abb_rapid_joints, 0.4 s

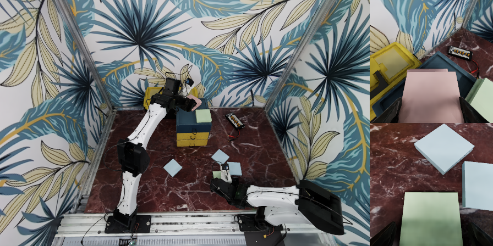R joints 62 73 20 -11 37 50, 196 -154 18, 68 1 -73, 4 -100 2, 94. L joints -24 125 132 -42 17 10, 531 19 279, 59 -57 -57, -69 -72 2, 74. Camera -101 67 882, 62 -3 -78, -2 -100 2
T_ROB_R: MoveAbsJ [61.7,72.7,19.6,-11.2,37.1,50.0], vmax, fine, tool0;
T_ROB_R: g_MoveTo 93.8;
T_ROB_L: MoveAbsJ [-23.7,124.8,132.1,-42.3,16.5,10.2], vmax, fine, tool0;
T_ROB_L: g_MoveTo 73.6;

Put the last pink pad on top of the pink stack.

T_ROB_R: MoveAbsJ [60.7,75.2,17.7,-5.2,36.1,48.4], vmax, fine, tool0;
T_ROB_R: g_MoveTo 91.2;
T_ROB_L: MoveAbsJ [-23.9,124.8,132.4,-41.9,15.6,10.4], vmax, fine, tool0;
T_ROB_L: g_MoveTo 65.7;
